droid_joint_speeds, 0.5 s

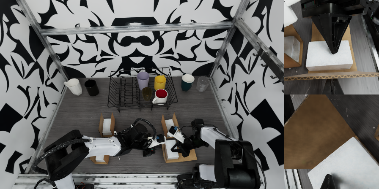R joints -8 76 27 -48 -43 -60, 154 -210 47, 1 68 -73, 75 -49 -45, 0. L joints -61 107 53 16 26 20, 164 -137 76, -3 -82 -57, -100 5 -1, 0. Camera -101 -44 868, 62 -3 -78, -9 -100 -3

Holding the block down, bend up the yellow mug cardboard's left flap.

[-0.01, 0.00, 0.02, -0.03, -0.05, -0.02, 1.00, -0.01, 0.03, 0.04, -0.01, -0.01, -0.02, 1.00]
